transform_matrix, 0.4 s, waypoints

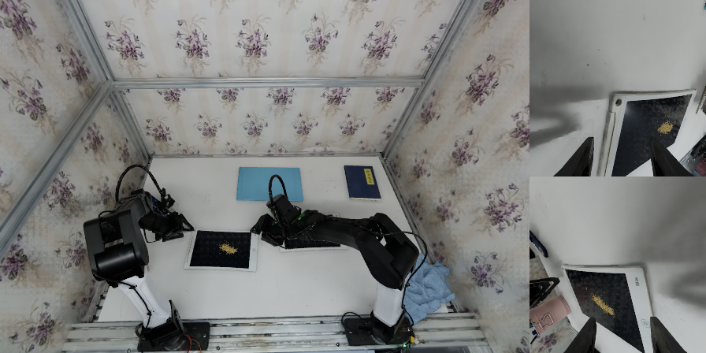R 304 54 55, 23 60 -76, -27 -71 -65, 46. L 325 319 43, 16 -57 -80, 14 -79 59, 46. Camera -129 56 882, 65 -3 -76, -3 -100 2
right matrix: 0.934 -0.274 0.227 0.304 -0.356 -0.713 0.604 0.054 -0.003 -0.645 -0.764 0.055; gripper: 0.046
left matrix: 0.977 0.135 0.164 0.325 0.206 -0.794 -0.572 0.319 0.053 0.592 -0.804 0.043; gripper: 0.046

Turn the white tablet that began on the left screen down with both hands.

right matrix: 0.940 -0.260 0.219 0.301 -0.340 -0.733 0.589 0.057 0.007 -0.629 -0.778 0.040
left matrix: 0.978 0.161 0.130 0.320 0.207 -0.775 -0.598 0.314 0.004 0.612 -0.791 0.035
